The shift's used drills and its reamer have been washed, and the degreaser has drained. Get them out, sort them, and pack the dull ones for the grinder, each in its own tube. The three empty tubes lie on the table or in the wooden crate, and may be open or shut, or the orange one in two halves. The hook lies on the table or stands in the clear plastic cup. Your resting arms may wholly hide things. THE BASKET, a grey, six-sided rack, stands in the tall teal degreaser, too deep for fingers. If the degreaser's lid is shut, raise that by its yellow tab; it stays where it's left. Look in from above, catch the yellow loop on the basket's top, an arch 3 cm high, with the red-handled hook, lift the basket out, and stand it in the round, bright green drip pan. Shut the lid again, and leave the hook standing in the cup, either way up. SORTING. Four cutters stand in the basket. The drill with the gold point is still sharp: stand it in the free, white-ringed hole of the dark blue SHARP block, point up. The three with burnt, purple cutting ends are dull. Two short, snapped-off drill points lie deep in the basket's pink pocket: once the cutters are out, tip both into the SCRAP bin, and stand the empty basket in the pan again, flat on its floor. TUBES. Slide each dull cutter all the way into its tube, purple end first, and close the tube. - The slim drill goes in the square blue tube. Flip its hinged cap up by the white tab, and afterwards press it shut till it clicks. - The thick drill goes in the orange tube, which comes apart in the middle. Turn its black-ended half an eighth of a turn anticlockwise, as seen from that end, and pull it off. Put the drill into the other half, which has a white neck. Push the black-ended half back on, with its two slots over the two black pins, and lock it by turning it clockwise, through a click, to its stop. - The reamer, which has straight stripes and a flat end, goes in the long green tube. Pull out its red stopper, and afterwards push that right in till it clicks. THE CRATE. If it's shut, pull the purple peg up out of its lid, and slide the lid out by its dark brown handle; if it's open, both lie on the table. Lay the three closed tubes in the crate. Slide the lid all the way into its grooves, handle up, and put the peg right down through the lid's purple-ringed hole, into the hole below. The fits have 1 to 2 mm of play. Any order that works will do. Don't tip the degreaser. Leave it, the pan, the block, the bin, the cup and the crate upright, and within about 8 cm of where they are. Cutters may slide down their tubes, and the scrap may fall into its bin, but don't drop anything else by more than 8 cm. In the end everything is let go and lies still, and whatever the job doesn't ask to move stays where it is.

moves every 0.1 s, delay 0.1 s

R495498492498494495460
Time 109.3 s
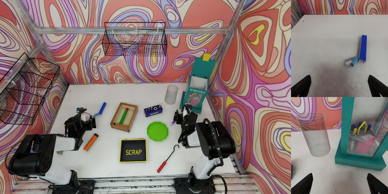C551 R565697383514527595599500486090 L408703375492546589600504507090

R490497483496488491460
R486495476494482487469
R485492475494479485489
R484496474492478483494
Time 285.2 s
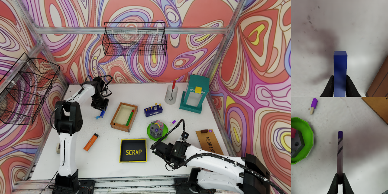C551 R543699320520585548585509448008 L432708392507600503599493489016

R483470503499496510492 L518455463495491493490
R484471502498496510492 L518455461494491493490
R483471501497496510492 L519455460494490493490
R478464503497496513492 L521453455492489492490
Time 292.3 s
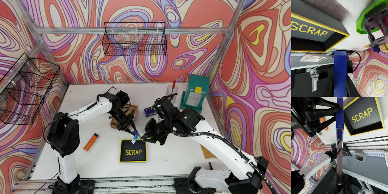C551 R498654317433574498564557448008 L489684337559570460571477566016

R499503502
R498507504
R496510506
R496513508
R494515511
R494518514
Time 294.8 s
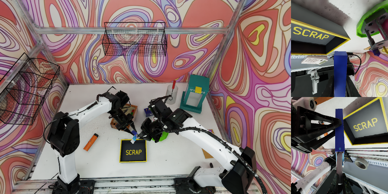C551 R494666324432573497564557447008 L488685338558572461572477565016

R498510506 L503496497
R498510506 L503496497
R498510506 L503496497
R498510507 L503496498
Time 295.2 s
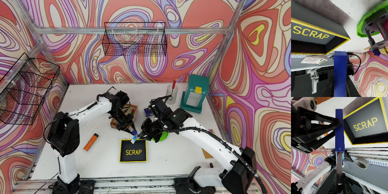C551 R494666324432573497563556447008 L488685338558572461572478566016

R498510507 L503495498
R498510507 L503495499
R497510507 L503495499
R497510507 L503496499
R497510507 L503495499
R499506505 L503495499
R501503503 L503495499
R503500501 L503495499
R504497500 L502496499
R503498501 L501496501
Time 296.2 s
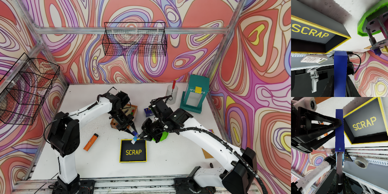C551 R495665323432573497563556447008 L489685337559570460572478566016

R501499502 L499498502
R499504505 L497499503
R498507507 L497500504
R497509509 L497500504
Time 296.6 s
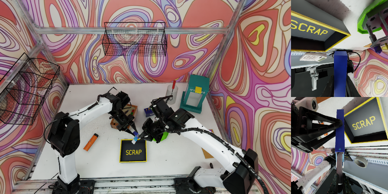C551 R495665323432573497563556447008 L490684337560569459571478566016

R496511510 L497500504
R496513512 L497500503
R495515512 L498500503
R495515511
R496514510
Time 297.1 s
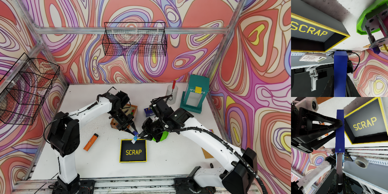C551 R494665324432573497563556447008 L489684338560570460571478567016

R497513509
R497513508
R497512508
R497512508
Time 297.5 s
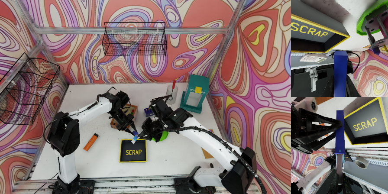C551 R494666324432573497563557447008 L489685338559570460571478567016

R497512508
R498512508
R498511507
R499511506
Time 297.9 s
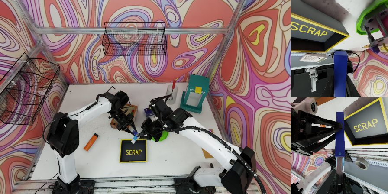C551 R494666325432573497563557447008 L489684337560570461571477566016

R499509505 L500502501
R499507504 L499502501
R500506503 L499502501
R500505503 L499502501
